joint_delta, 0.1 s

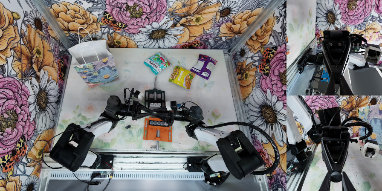R joints 29 95 27 71 -58 13, 241 -9 185, 6 100 1, 98 -5 -18, 18. L joints -25 94 32 60 68 -98, 242 17 186, -5 -100 -3, 19 -4 98, 9. Camera 58 51 912, 35 0 -94, 4 -100 1

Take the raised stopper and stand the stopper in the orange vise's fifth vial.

R500500500500500501496 L500500500500500500498
